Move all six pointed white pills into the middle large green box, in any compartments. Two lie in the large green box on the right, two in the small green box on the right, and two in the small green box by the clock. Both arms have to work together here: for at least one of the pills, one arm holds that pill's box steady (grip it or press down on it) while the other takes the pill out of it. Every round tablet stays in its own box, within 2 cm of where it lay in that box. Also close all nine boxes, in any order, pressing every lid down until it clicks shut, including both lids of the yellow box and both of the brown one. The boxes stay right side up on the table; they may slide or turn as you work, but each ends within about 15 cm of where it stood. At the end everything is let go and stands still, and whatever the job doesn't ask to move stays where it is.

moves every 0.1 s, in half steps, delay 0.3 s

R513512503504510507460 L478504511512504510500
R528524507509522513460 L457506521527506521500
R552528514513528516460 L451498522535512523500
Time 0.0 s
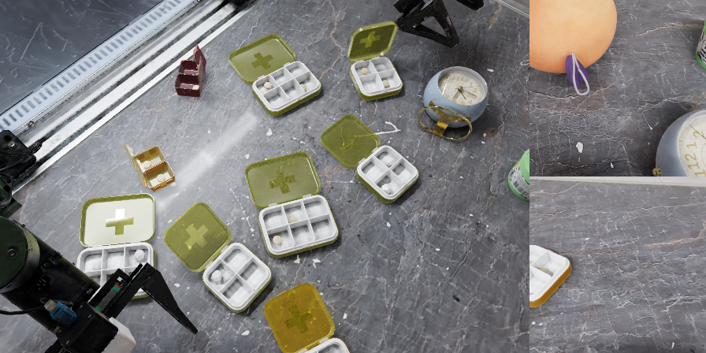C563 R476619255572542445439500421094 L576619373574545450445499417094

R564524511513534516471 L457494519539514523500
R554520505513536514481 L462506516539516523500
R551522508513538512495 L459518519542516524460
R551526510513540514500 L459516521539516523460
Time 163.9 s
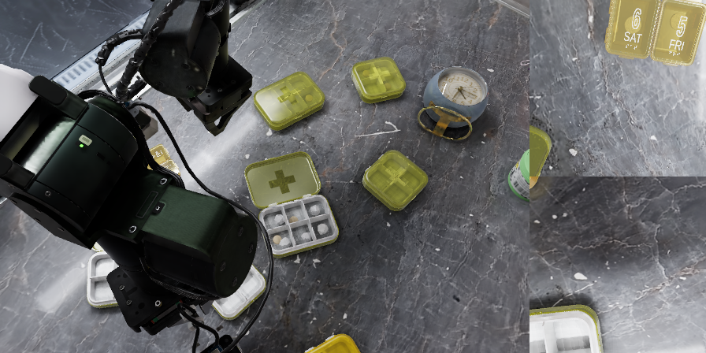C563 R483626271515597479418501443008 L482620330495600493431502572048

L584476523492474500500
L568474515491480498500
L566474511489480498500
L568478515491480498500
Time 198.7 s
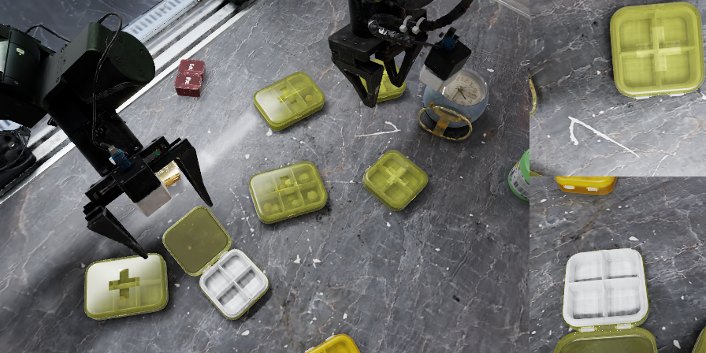C563 R476626295553560440423505437092 L543618342530591473424505436048

R523482503498498488500 L540474537493484493500
R519484502500498490500 L535474530493488493500
R517486503500498492500 L530474525493490493500
R517488503500498492500 L521474514493494493500
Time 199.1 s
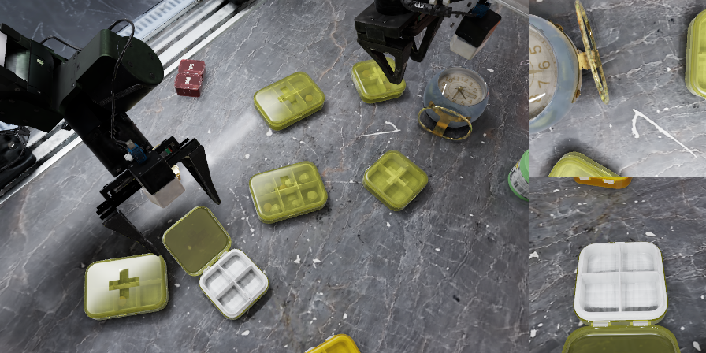C563 R478629296555557439425503434092 L551618350533591476432505427048

R515490501499498494500 L518474510493494493500
R511494502 L516474509493496493500
R506496501 L518474510493494493500
R504496501 L519474512493494493500
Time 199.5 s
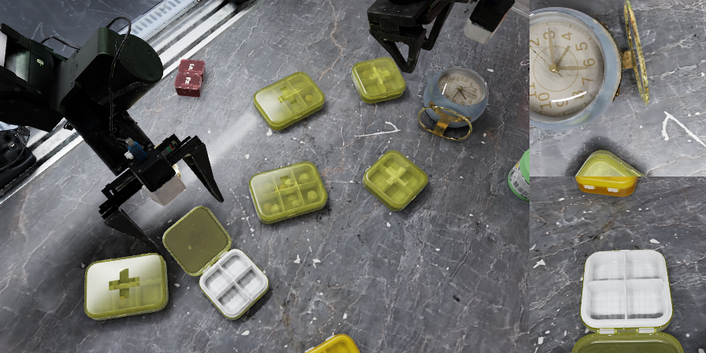C563 R480627296557555439425505434092 L554618354534591477435505424048

L519474512493496493500
L517476511493496493500
L511476506493498493500
L508476498493500493500
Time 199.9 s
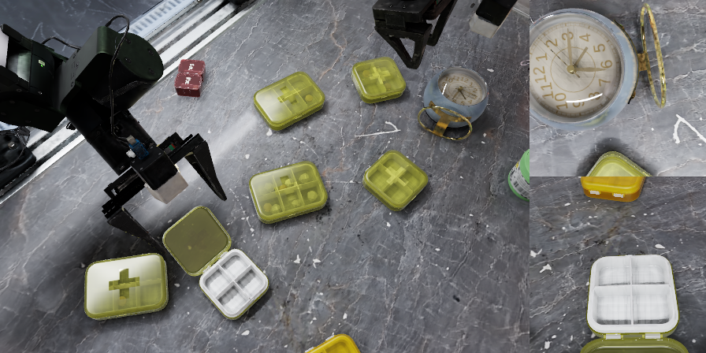C563 R480627296558555439425505434092 L556617356535591478438505422048

L505474497493500493500
L507474496493500493500
L507474496493500493500
L505478497493500493500
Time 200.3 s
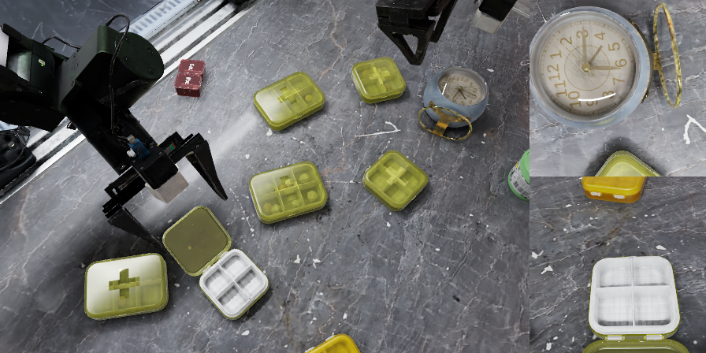C563 R481627297558555439425506434092 L557618357535591479439506421048

L505486497495500495500
L504494499
hold
hold
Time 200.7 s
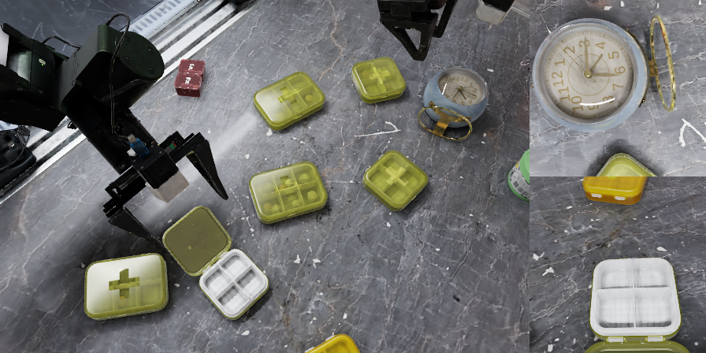C563 R481627297558554439425506434092 L558614357538589475439504421048

hold
hold
hold
hold
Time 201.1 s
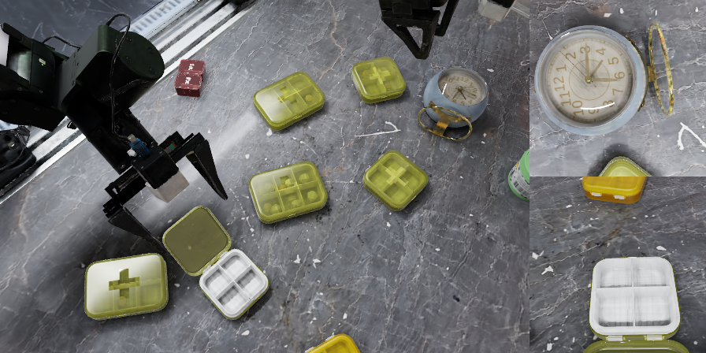C563 R480627297558555439425505434092 L558614357538589475439505421048

R495520497499500506500
R491538496498500513500
R487546497497500517500
R487540497497500515500
R491524498500500508500
R495512497
R497506496500500502463
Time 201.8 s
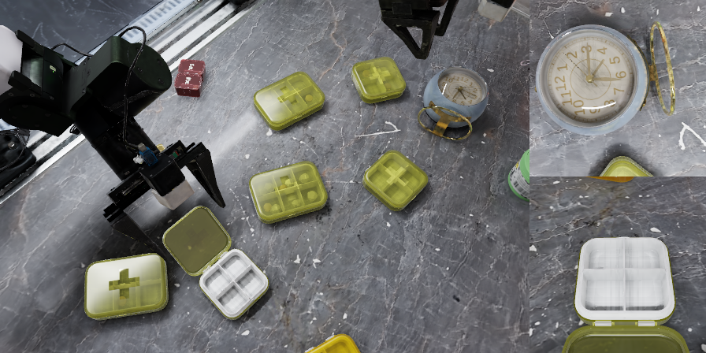C563 R479633296553558439425498434092 L558614357538589475439505421048

R498504498500500500463
R498504498500500500481
R498504498500500500485
R498504498500500500485
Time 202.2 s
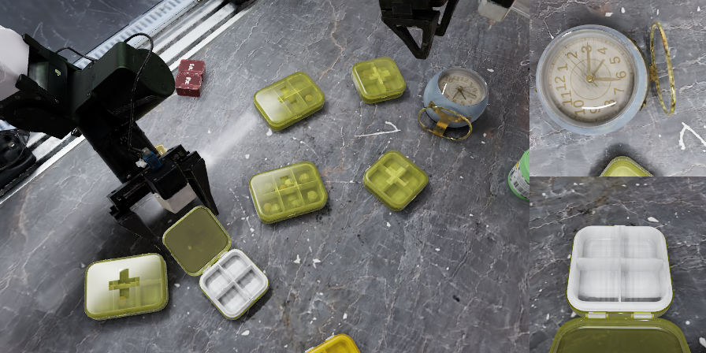C563 R478634296552559438425497434070 L558614357538589475439505421048

R498504498500500500485
R491498498511498514490
R485494499522498528490
R489486498534496536490
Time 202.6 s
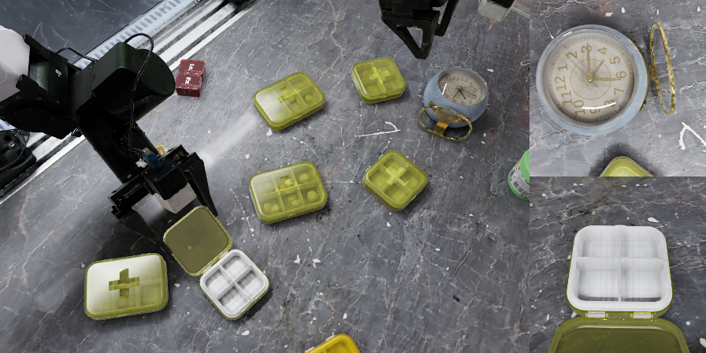C563 R479634296552559438425497434070 L558614357538589475439505421048

R492486502541496541490
R491492504545496542490
R487498507546494546490
R483500508546494546490
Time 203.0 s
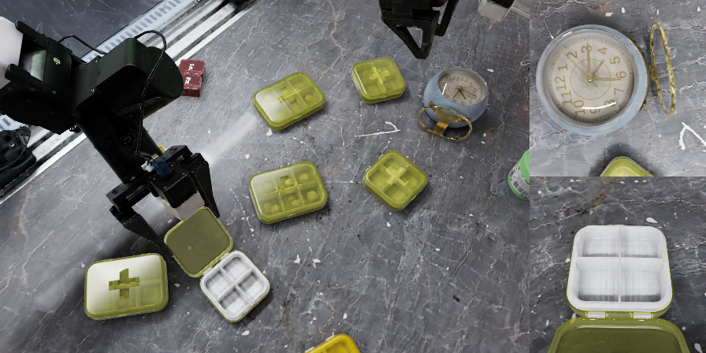C563 R481630294544572447425497434070 L558614357538589475439505421048

R482504510547494548490
R480508510547494550490
R480506510549494549490
R480504510548494547490
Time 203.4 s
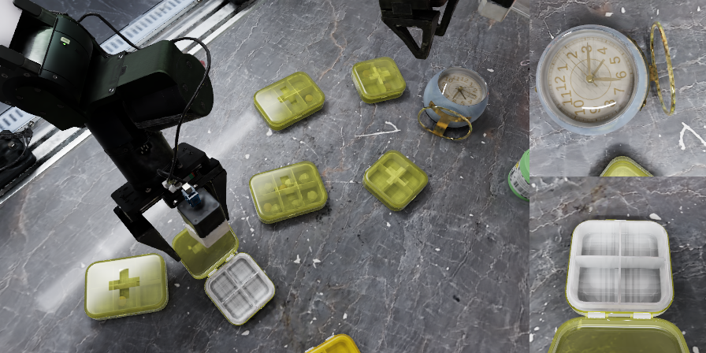C563 R483628292532586460425498434070 L558614357538589475439505421048

R478500513548494547490
R476500513548494545490
R476498513550494545490
R474498513550494547490
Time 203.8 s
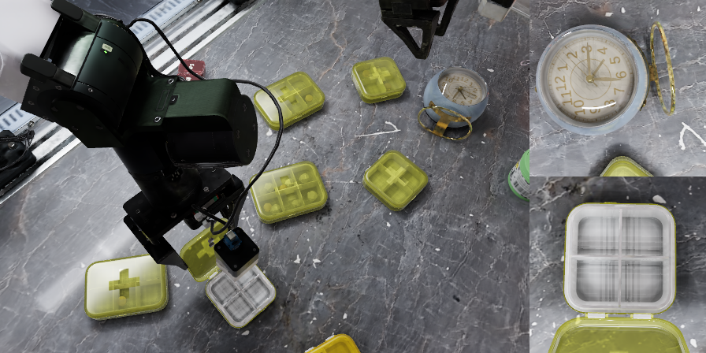C563 R484629290514597479425496434070 L558614357538589475439505421049

R474496513550494547490
R479496515550496545490
R478496513548496543490
R478496513543496538490
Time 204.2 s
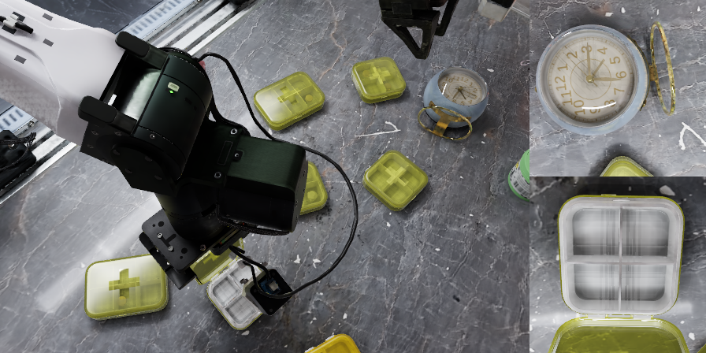C563 R487629288497600498426496433070 L558614357538589475439505421049

R477496515540496535490
R470492521530498527490
R468492525522498520490
R466490525518500517490
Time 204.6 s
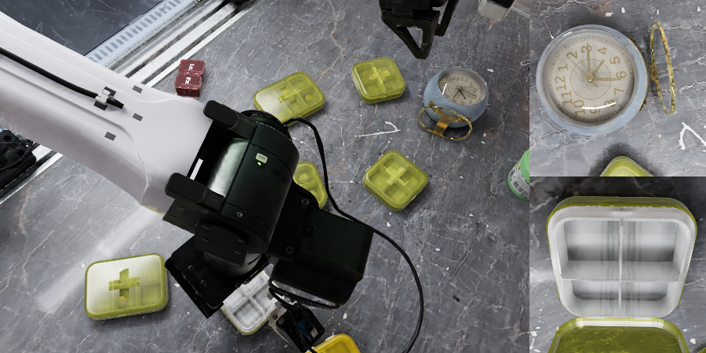C563 R490631285483598513427497432070 L558614357538589475439505421049

R470490524515500513490
R476492521513500512523
R479492519512500510523
R483494516510500508517
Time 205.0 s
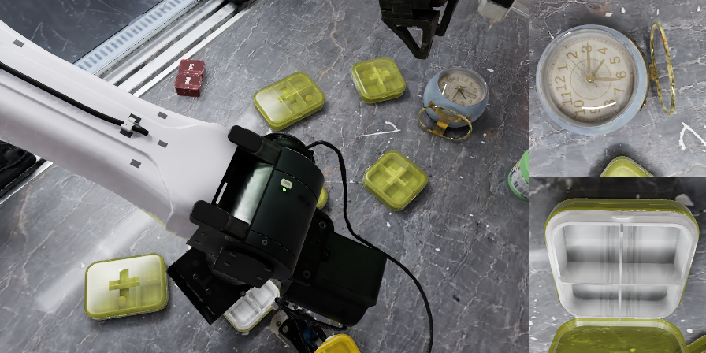C563 R488631286478596518428496431070 L558614357538589475439505421049

R488494511507500507500
R493496506
R496498501
R491498508492500491500
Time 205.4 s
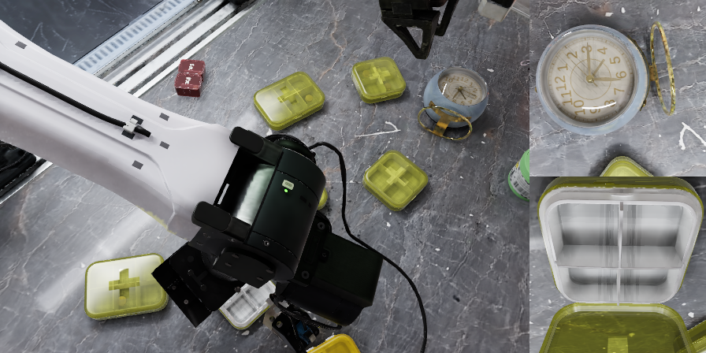C563 R486630288475594522428497431092 L558614357538589475439505421049

R487496515482500483500
R482490522474500475500
R498472519468500466500
R513470512468502464500
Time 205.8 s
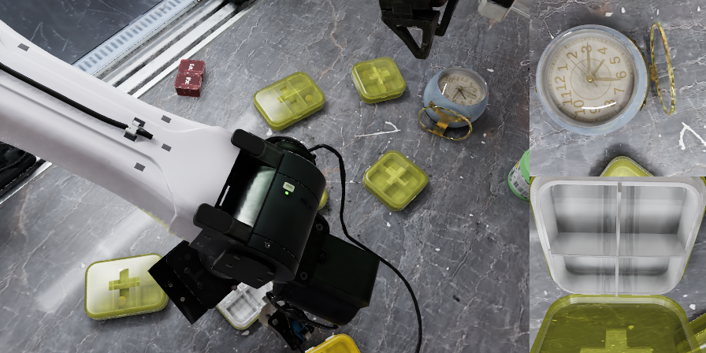C563 R482632290472593523428496431092 L558614357538589475439505421049

R517480503468504466500
R514490497470504472500
R512492498470504472500
R520488490469504470460
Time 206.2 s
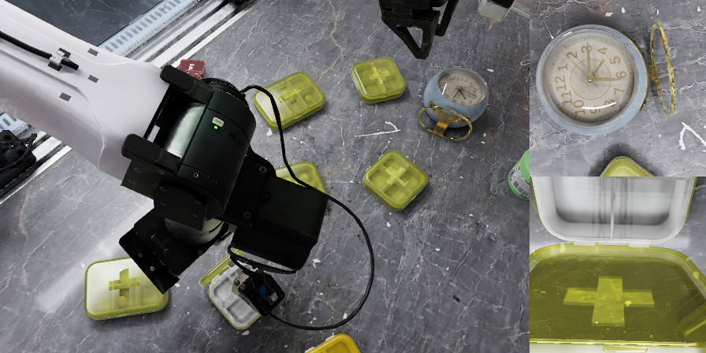C563 R479628295483598513429497430092 L558614357538589475439505421049

R529484484466504466460
R530488479468506466460
R525494481471504469460
R523494483477504476464
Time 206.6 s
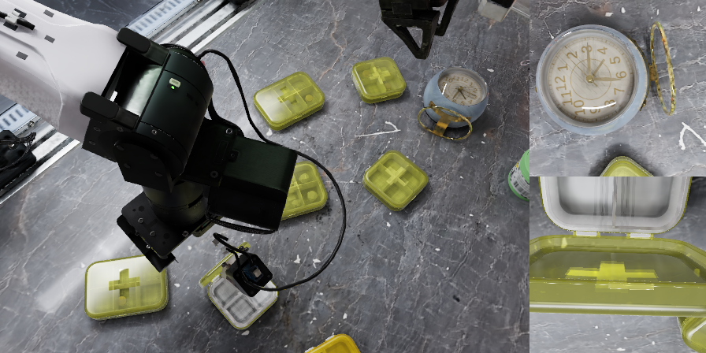C563 R478629296492600503429496430053 L558614357538589475439505421049

R523488485481504479484
R524486487486504482500
R518486488489504484500
R514486491489504486500
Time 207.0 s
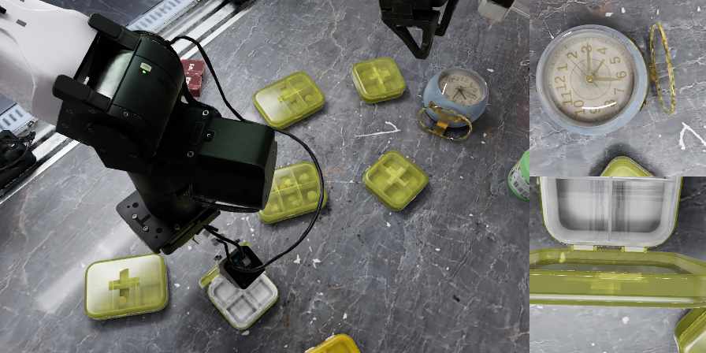C563 R479630295498600496428496430005 L558614357538589475439505421049

R513486491489504488500
R513486493492502489500
R511490494494502493500
R504498497
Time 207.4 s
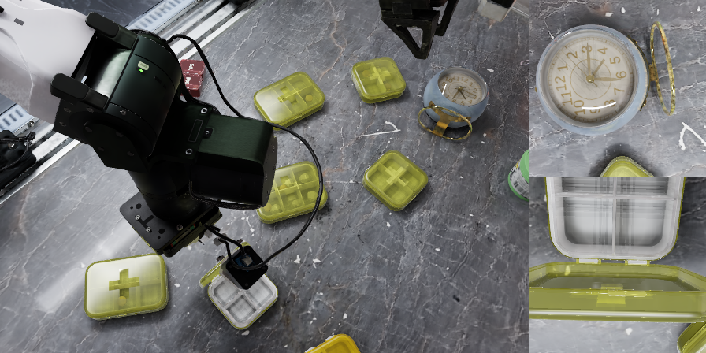C563 R480629294501600493428496431005 L558614357538589475439505421049

hold
hold
hold
hold
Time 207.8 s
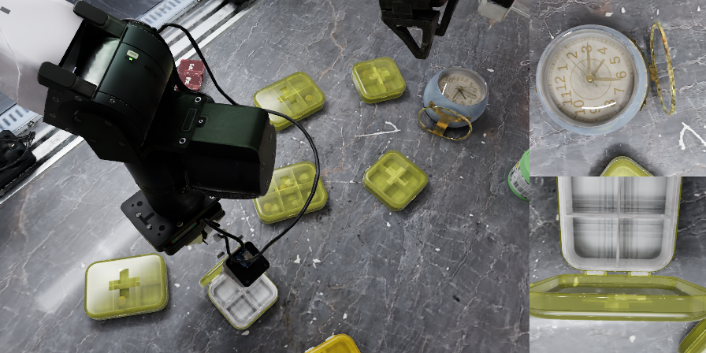C563 R481628293504599490427497432005 L558614357538589475439505421049

hold
R514498487500502500500
R527498474500504500500
R536508464
R538522457
R539528449
R549522441
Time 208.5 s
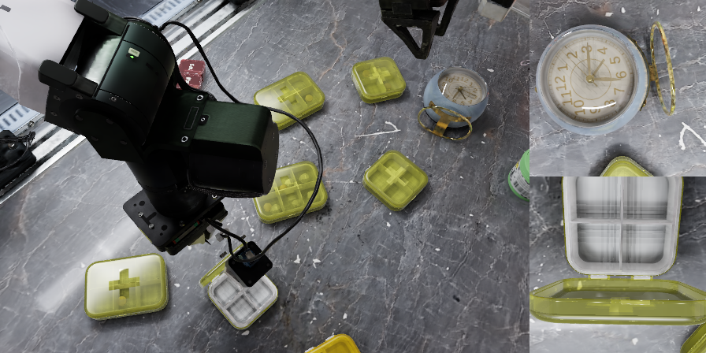C563 R484626291507599490426498433005 L558614357538589475439505421049

R560526435
R556538433
R535540454503496505500
R525542470503496505500
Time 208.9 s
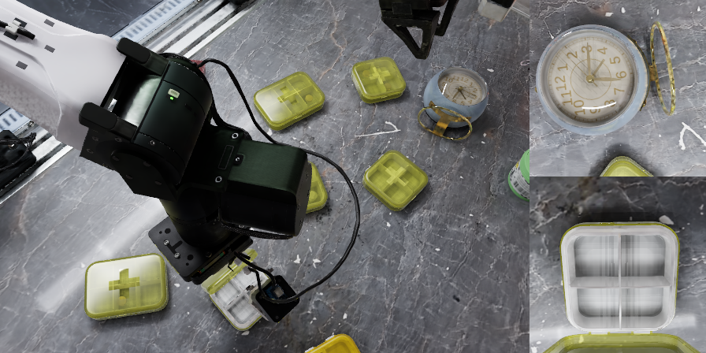C563 R492629283506599489424498435005 L558614357538589475439505421049

R519536482
R519546484
R519558484
R515550485
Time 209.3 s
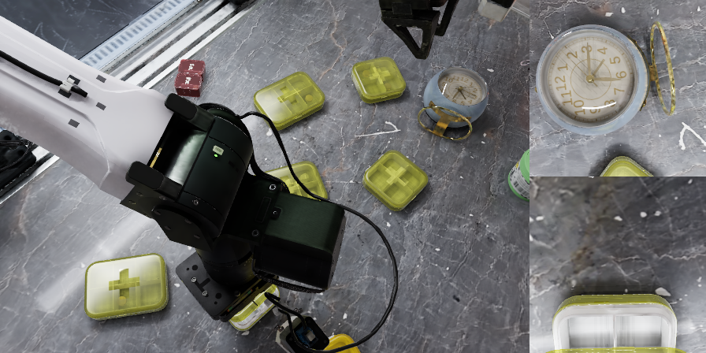C563 R495634278504599489425496434005 L558614357538589475439505421049

R512542487
R505506493
R501476494
R501460494
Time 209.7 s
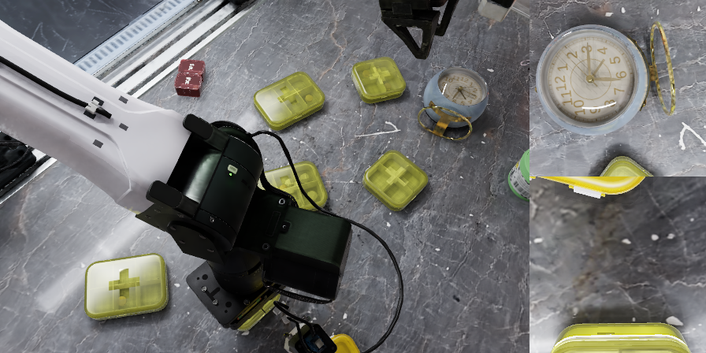C563 R497638276505599489425496434005 L558614357538589475439505421049

R501450494
R486432503
R472414512505496505500
R444404528503498504500
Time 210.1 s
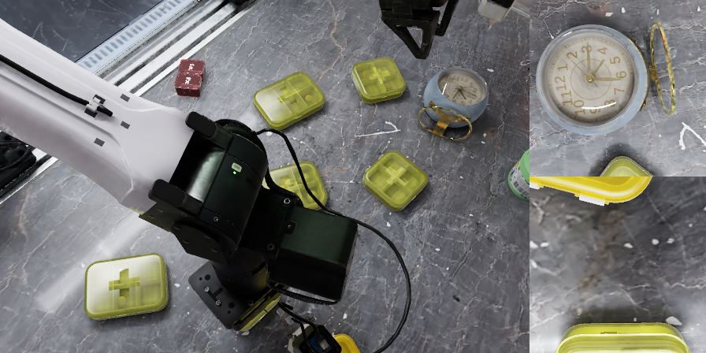C563 R498635276505599489425496434005 L558614357538589475439505421049

R426406540502498500500
R426440538502498500540
R439476533503498504540
R464504522505500505525
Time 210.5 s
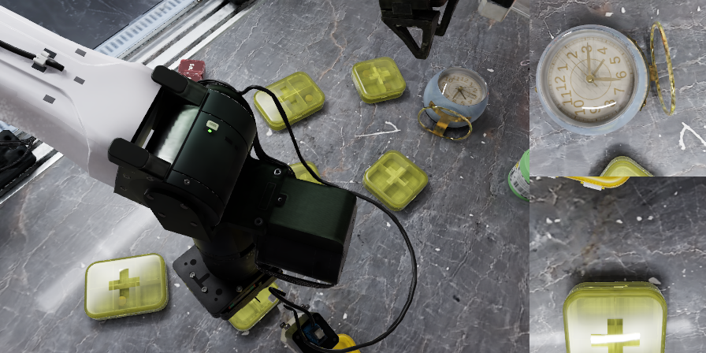C563 R493621278506599489425497434005 L558614357538589475439505421049

R475514515506500507506
R482508512
R484498511
R482496514
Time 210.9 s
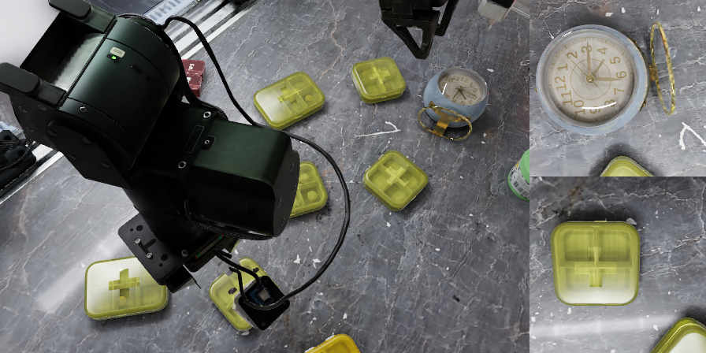C563 R484618282505599489426496433049 L558614357538589475439505421049

R482496514
R490498510
R495500507
R497502505
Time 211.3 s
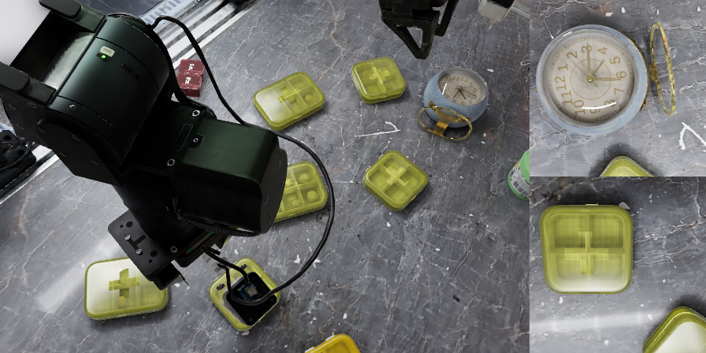C563 R482617283504599489426496433049 L558614357538589475439505421049

R497504507
R499502506
R499502504
R499502504
R499502504
R499502504
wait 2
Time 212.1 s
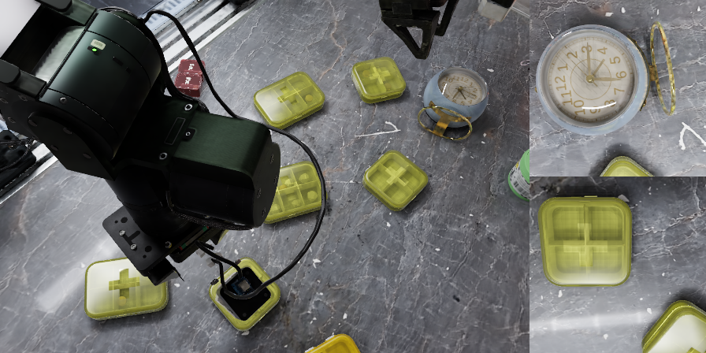C563 R482617284505599490426496433049 L558614357538589475439505421049

hold
hold
hold
hold
